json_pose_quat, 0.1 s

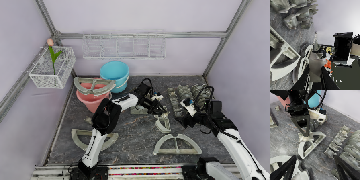R 266 -210 175, 57 56 -60, 71 -70 1, 89. L 305 -121 127, -42 -87 -25, -11 -23 97, 25. Camera -122 62 864, 64 -1 -77, -1 -100 0
{"right": {"position": [0.266, -0.210, 0.175], "rotation": [0.166, -0.824, -0.347, -0.415], "gripper": 0.089}, "left": {"position": [0.305, -0.121, 0.127], "rotation": [0.595, 0.772, -0.177, -0.137], "gripper": 0.025}}

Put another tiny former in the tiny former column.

{"right": {"position": [0.264, -0.192, 0.178], "rotation": [0.200, -0.795, -0.373, -0.434], "gripper": 0.091}, "left": {"position": [0.307, -0.131, 0.143], "rotation": [0.618, 0.748, -0.197, -0.140], "gripper": 0.000}}
